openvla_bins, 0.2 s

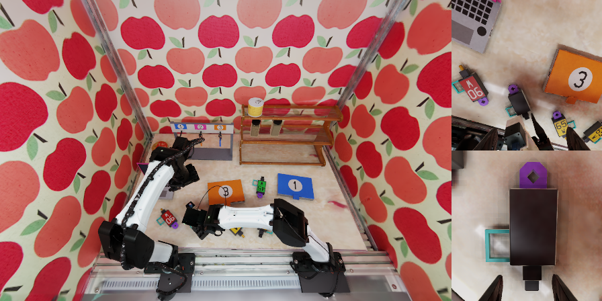R -100 340 830, -24 42 88, 70 -55 45, 49. L -162 137 769, 5 48 88, 90 -39 16, 65. Camera 889, 0 -64 -77

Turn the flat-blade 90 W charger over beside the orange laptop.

127 130 132 128 128 128 132 128 128 128 128 128 128 176
